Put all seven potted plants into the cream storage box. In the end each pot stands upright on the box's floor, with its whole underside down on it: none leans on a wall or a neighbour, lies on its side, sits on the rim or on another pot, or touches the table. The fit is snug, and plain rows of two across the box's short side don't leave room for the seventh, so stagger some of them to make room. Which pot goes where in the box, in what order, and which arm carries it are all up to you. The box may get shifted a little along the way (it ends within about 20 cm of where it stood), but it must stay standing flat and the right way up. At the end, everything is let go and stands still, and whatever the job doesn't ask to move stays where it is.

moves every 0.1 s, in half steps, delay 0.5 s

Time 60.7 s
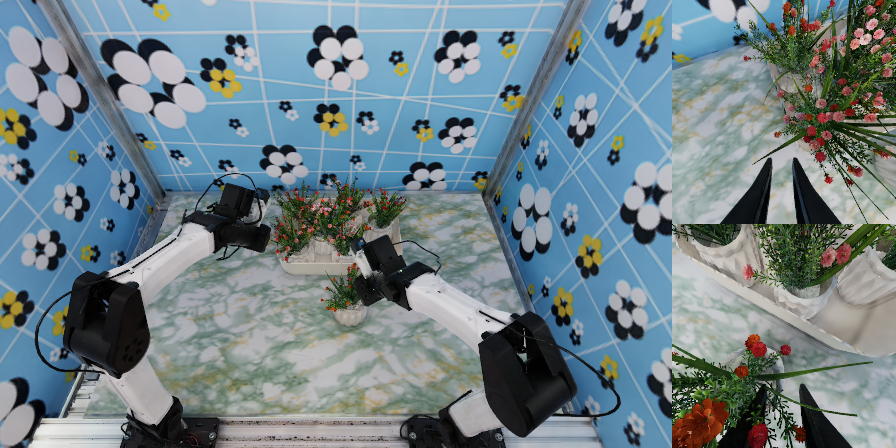C551 R517696358474585546587500549033 L443685387518581557595501470023

R495498502 L503476508512500497500
R497498501 L503478503510500498500
L502482501508500497500
R497496501 L503484499508500497500
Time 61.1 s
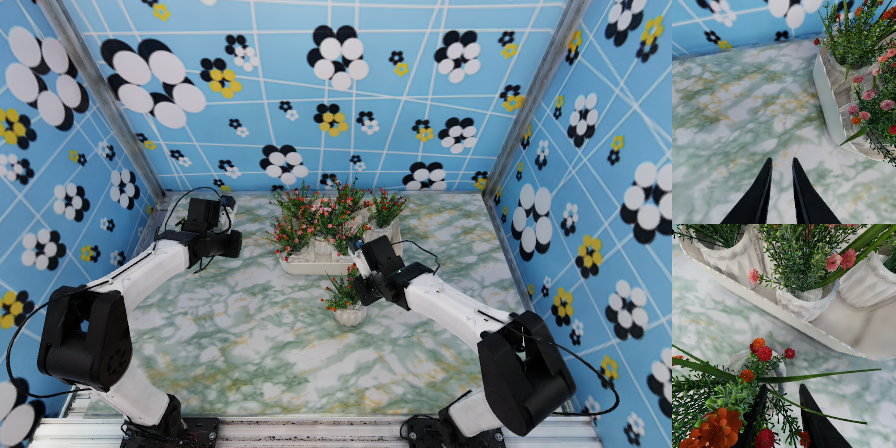C551 R516696358474585546586500550033 L430690388512577563598501481023

R499496502 L503486499505500498500
L502492501
hold
hold
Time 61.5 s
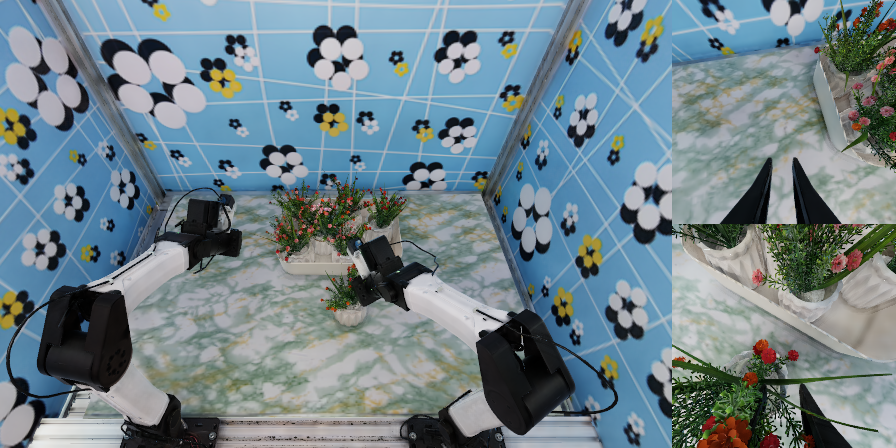C551 R516696358473585546586500551033 L430688389512575566598501481023

hold
hold
hold
hold
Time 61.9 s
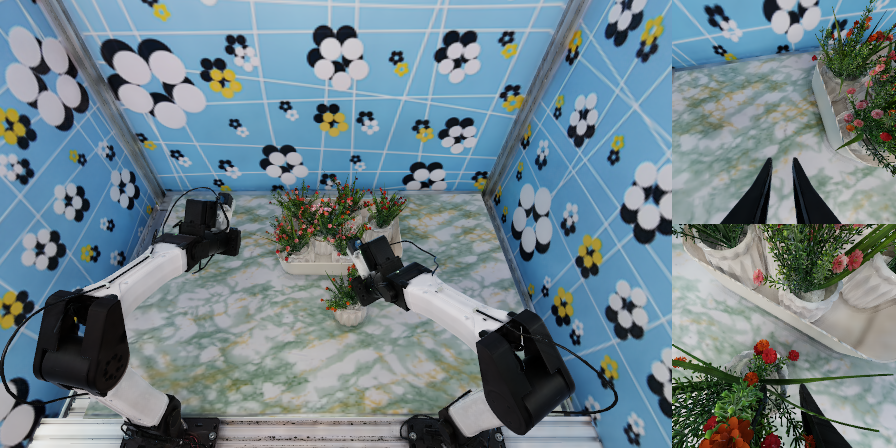C551 R516696358473585546586500551033 L430687389513573567598501481023

hold
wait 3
R500512500
R498526499
R498538499
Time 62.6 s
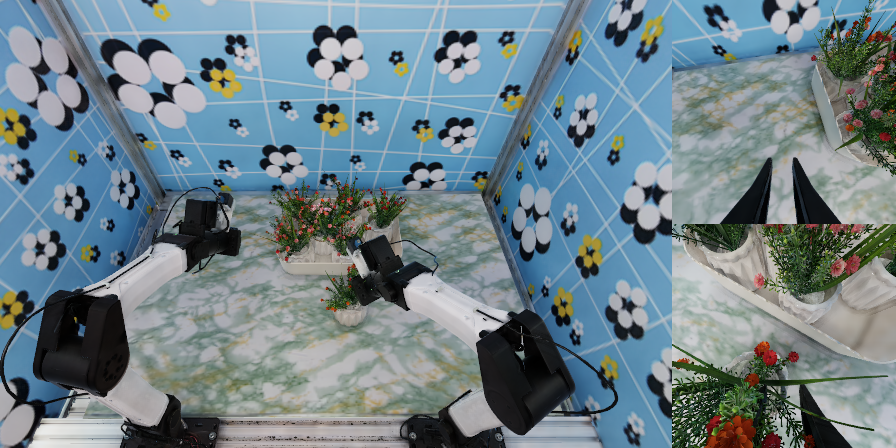C551 R515696359473584546586500551033 L430687389513573567598501481023

R500552496
R501548492
R501536494
R500520496
R500514496
R503516493
R504518491
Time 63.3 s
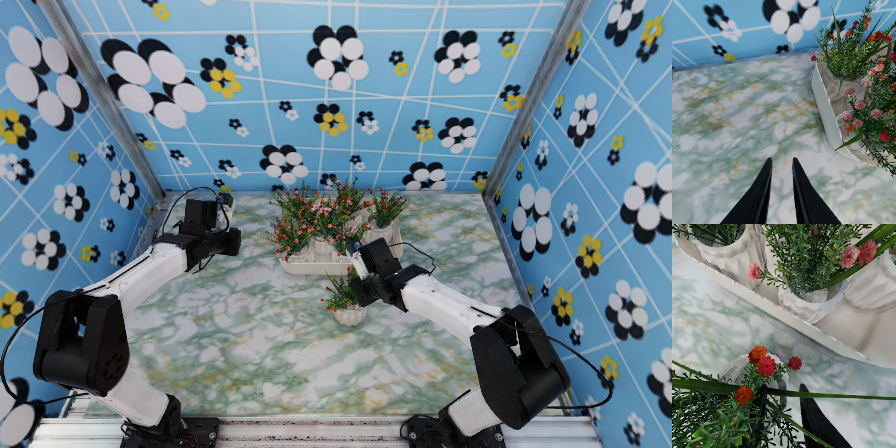C551 R515701359473585546586500551033 L430687389513573567598500481023

R505518489
R504516491
R501510494
hold
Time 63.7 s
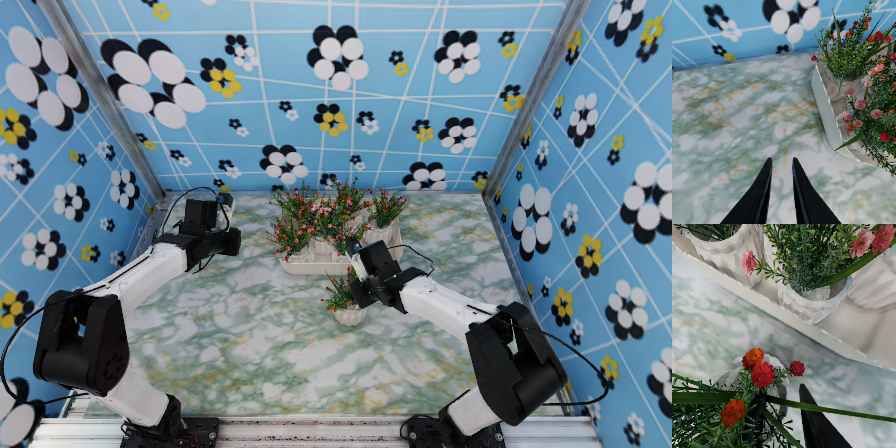C551 R515701360473584547586500551033 L430687389513573567598500481023

hold
R501500498499500502467
R501500498500500500467
R501500498500500500488
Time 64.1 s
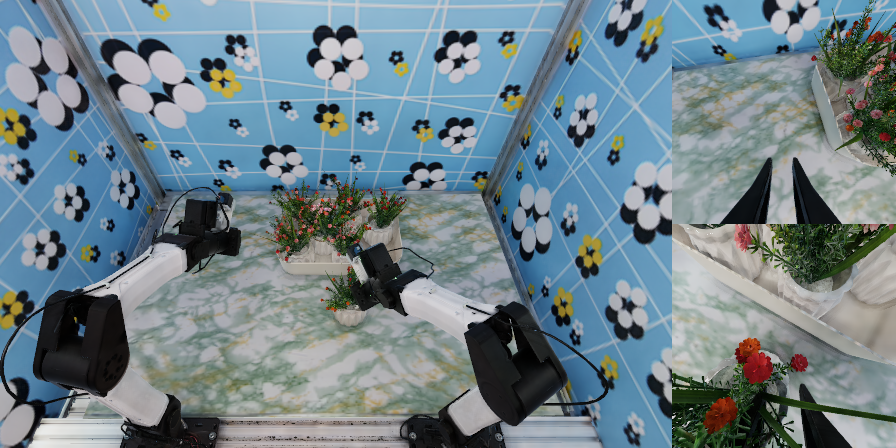C551 R515703359473584546586500551033 L430687389513573567598500481023

R501500498500500500490
R501500498500500500490
R501500498500500500490
R501476498
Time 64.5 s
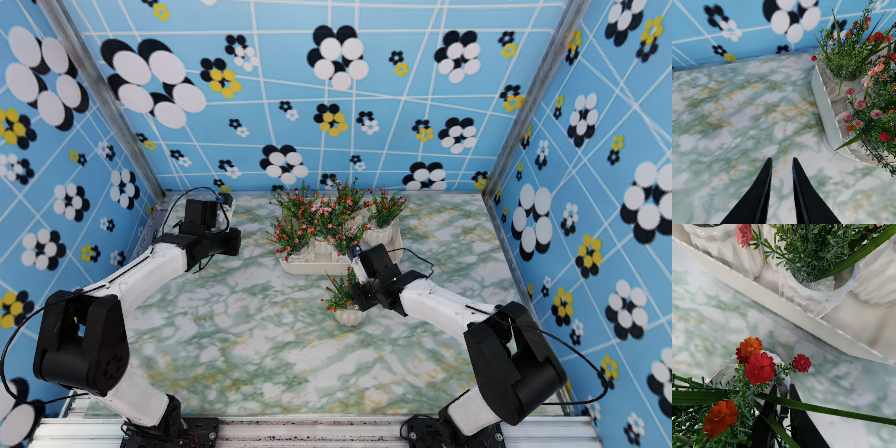C551 R515703359473584546586500551011 L430686389513573568598500481023

R501452498
R502400501
R501350507
R509310539508496506490
R524300561510494507490
R552354586505488504490
R573414604499482497490
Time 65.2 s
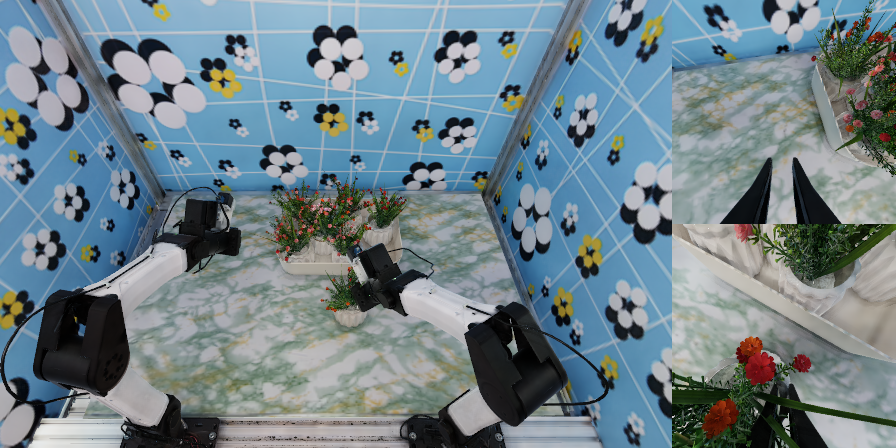C551 R516702357475587543586500551011 L430687389513573567598500481023

R579478615493476495490
R574498620493470497490
R560498613500468500490
R551490609507466505490
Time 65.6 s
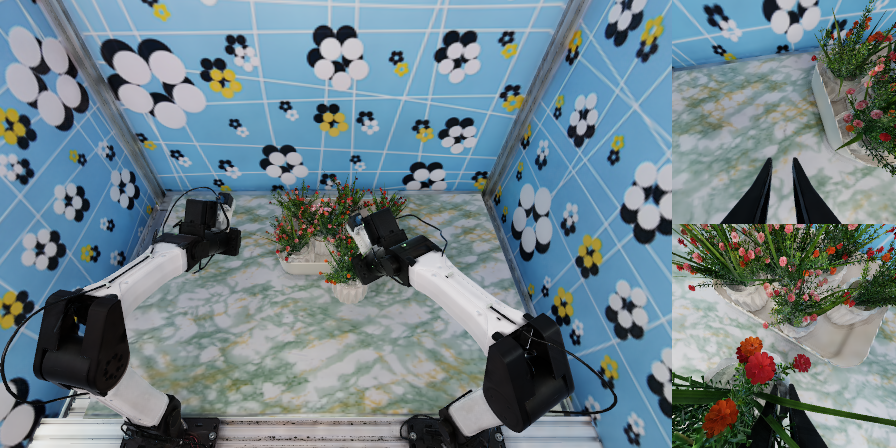C551 R517672368471582549586501551011 L430687389513573567598500481023

R530488576508470506490
R516488548508476506490
R501482518507482505490
R494472508507486505490
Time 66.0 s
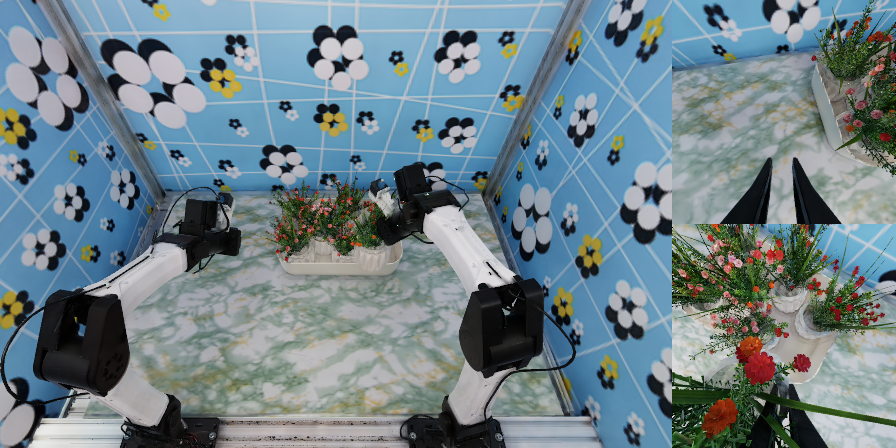C551 R533675389471587541584502555011 L430687389513573567598500481023

R492464508508490506490
R495466511508492506490
R496470509508494506490
R496470509508494506490
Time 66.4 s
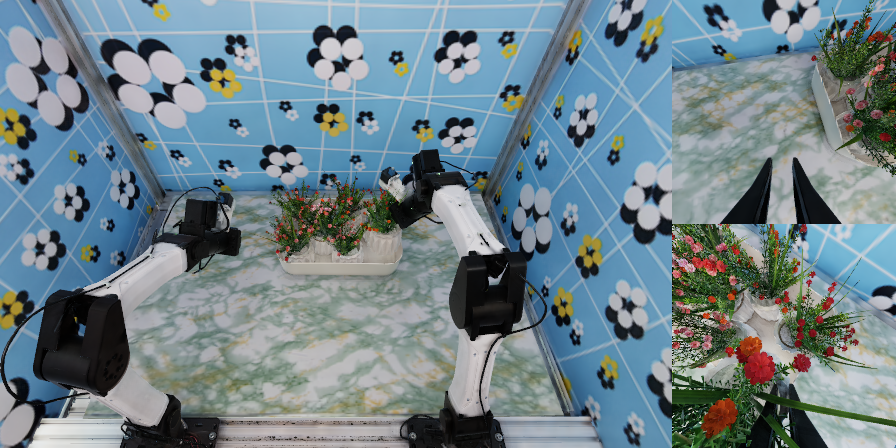C551 R538679399468587538578502562011 L430687389513573567598500481023

R499474508507496505490
R500480504505498504490
R501490503
hold
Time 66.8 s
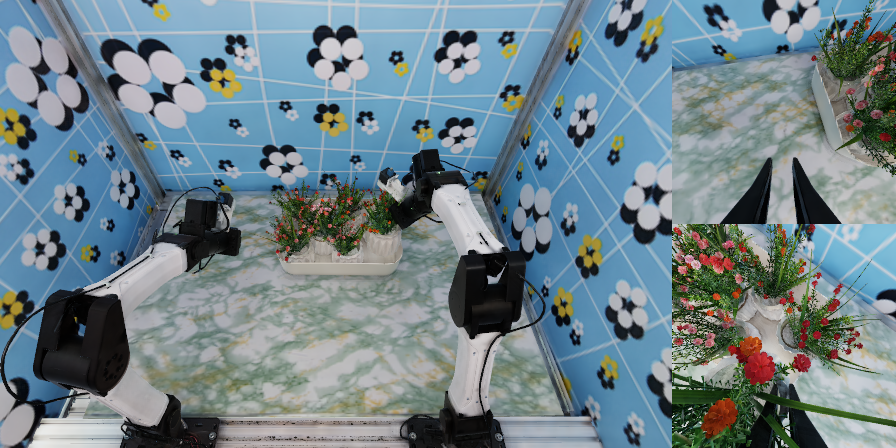C551 R537678399466586538576502565011 L430687389513573567598500481023

hold
hold
R501516498
R503530499
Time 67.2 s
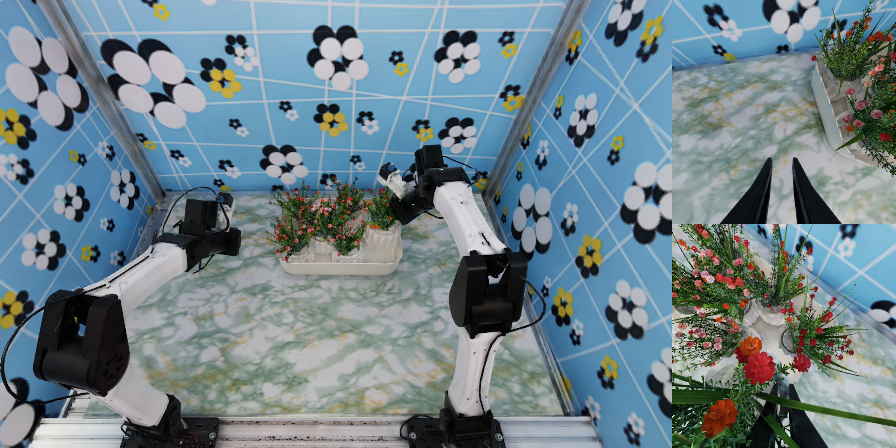C551 R537675400464584540575502566011 L430687389513573567598500481023

R503550499
R503560499
R501562503
R500562509509500500490
R500562511511502500490
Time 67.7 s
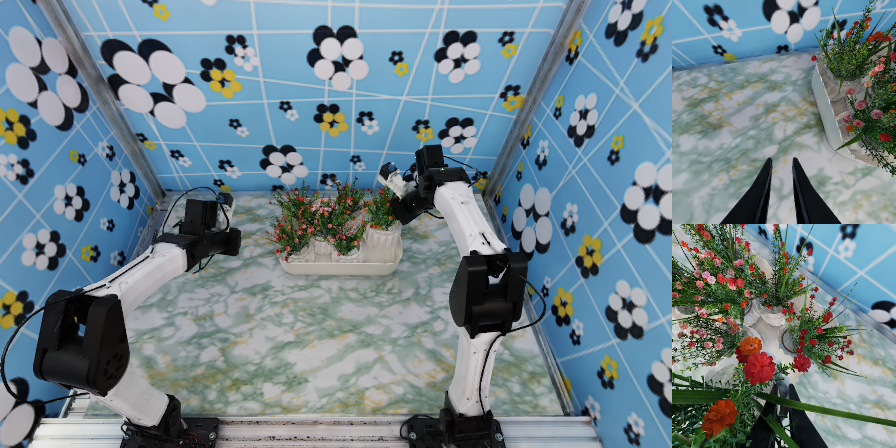C551 R537676400463584539575502566011 L430687389513573567598500481023

R501564513511502500490
R499558513511500500490
R500556511509500500490
R500546511506500501490
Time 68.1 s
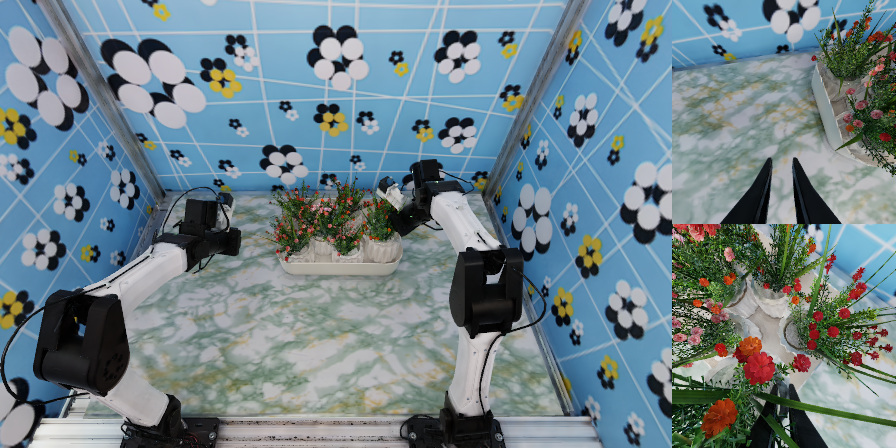C551 R537689398464586535575505566011 L430687389513573567598500481023

R500536511
R500524509
R501518503
R500516500
